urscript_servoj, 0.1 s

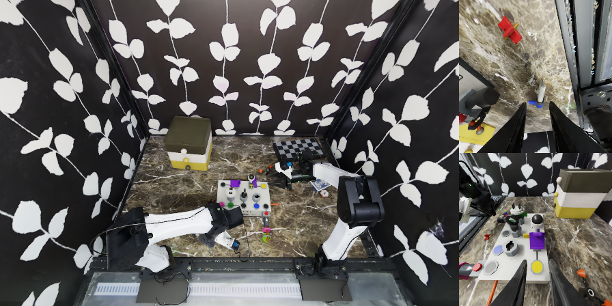R joints 4 105 64 -38 -70 -78, 332 -127 143, 3 94 -33, 100 -3 0, 33. L joints -65 82 50 -65 -11 50, 111 140 74, 12 18 -98, -90 43 -3, 37. Camera -118 68 886, 63 -1 -77, 0 -100 1
servoj([0.0768, 1.8273, 1.1235, -0.6657, -1.2251, -1.3615]) # right
rq_move(163) # right
servoj([-1.1359, 1.4365, 0.8739, -1.1306, -0.1982, 0.8699]) # left
rq_move(154) # left

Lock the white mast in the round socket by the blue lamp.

rq_move(160) # right
servoj([-1.1561, 1.4421, 0.8421, -1.1223, -0.2141, 0.8819]) # left
